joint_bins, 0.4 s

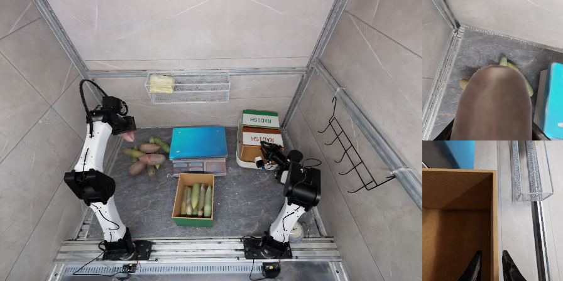R joints -23 112 46 68 -60 -89, 457 -337 175, 79 61 1, -1 0 100, 25. L joints 4 116 127 -67 -5 -11, 498 352 277, 55 12 -82, 26 -96 4, 61. Camera -109 -72 913, 63 1 -78, -1 -100 -2

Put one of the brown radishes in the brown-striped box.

128 128 128 128 128 128 16 128 128 128 128 128 128 57
